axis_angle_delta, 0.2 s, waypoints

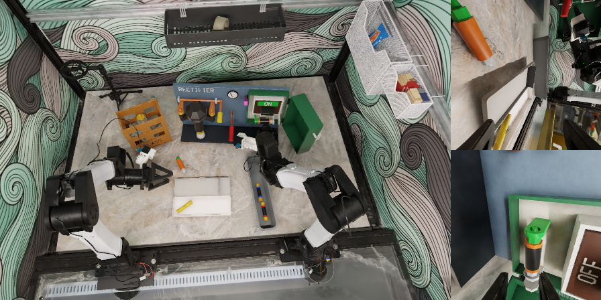R 416 -203 118, 92 -12 -38, 38 -4 93, 30. L 269 164 85, 5 -94 -34, -5 -34 94, 71. Camera -103 -26 992, 46 -2 -89, -7 -100 -1

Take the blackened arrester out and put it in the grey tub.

right position: 0.4 0.2 1.0; rotation: 0.19 -0.93 -0.32 1.5; gripper: 3.0
left position: 0.0 0.2 -0.6; rotation: -0.77 0.41 -0.49 5.1; gripper: 7.2
